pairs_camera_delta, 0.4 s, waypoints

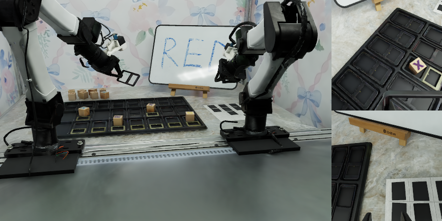R 212 -118 1091, -35 35 87, 94 15 31, 31. L -175 -135 1065, 54 43 72, 69 27 -67, 5. Camera 373, 0 -95 -32

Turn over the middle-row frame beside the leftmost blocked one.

R: position x=+75 y=+51 z=+45 rotation rx=-19.8 ry=+6.0 rz=-17.9 grip=+1 | L: position x=-51 y=+48 z=+19 rotation rx=-11.9 ry=+3.3 rz=+34.5 grip=-5
